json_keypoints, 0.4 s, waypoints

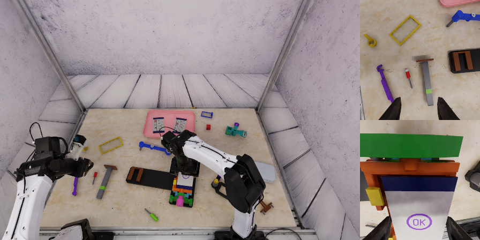R 238 -92 112, -2 -7 -100, -17 -98 8, 68. L 248 323 193, 54 -15 -83, -26 -97 0, 44. Camera -133 -67 892, 66 0 -75, 0 -100 0
{"right": {"points": [240.2, -82.6, 232.0, 245.7, -48.4, 109.0, 231.0, -134.7, 115.7]}, "left": {"points": [182.8, 340.7, 292.4, 239.6, 291.8, 193.4, 256.4, 353.7, 193.2]}}

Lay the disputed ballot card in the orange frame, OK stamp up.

{"right": {"points": [239.1, -72.8, 230.9, 243.7, -45.8, 106.4, 228.7, -130.4, 117.6]}, "left": {"points": [182.7, 340.6, 292.4, 239.5, 291.7, 193.4, 256.2, 353.4, 193.1]}}
